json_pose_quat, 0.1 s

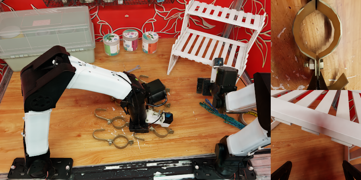R 345 -333 70, 86 -15 -49, -12 -99 11, 91. L 143 -35 15, -2 -16 -99, -100 6 1, 2. Camera -254 -4 708, 65 -1 -76, 0 -100 1
{"right": {"position": [0.345, -0.333, 0.070], "rotation": [0.076, 0.863, -0.023, 0.500], "gripper": 0.091}, "left": {"position": [0.143, -0.035, 0.015], "rotation": [0.062, 0.683, -0.726, 0.052], "gripper": 0.002}}

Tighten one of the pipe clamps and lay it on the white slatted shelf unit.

{"right": {"position": [0.336, -0.304, 0.099], "rotation": [-0.002, 0.881, -0.037, 0.471]}, "left": {"position": [0.149, -0.030, 0.050], "rotation": [0.055, 0.672, -0.734, 0.085], "gripper": 0.000}}
